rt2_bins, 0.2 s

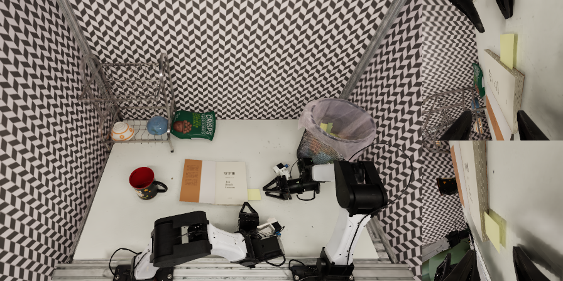R 305 -160 31, 1 91 -41, -2 -41 -91, 42. L 210 -56 66, 95 -3 -32, -32 3 -95, 48. Camera -115 69 877, 63 1 -77, 0 -100 -1

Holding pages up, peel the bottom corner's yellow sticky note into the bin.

0 128 128 124 129 128 128 135 128 128 128 128 128 128 119
